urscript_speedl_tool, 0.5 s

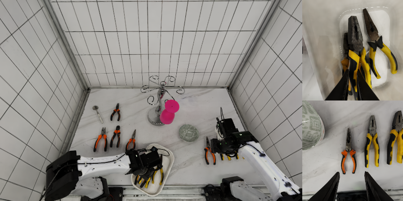R 343 783 330, 3 97 26, 100 0 -9, 52. L -38 842 240, 12 97 19, 82 1 -58, 15. Camera 884, -1 76 65, 100 1 0

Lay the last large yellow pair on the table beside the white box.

speedl(in_tool([0.000, 0.000, 0.000, 0.00, 0.00, 0.00]), a=5) # right
rq_move(111) # right
speedl(in_tool([0.003, -0.005, -0.044, -0.28, 0.55, -0.02]), a=5) # left
rq_move(255) # left
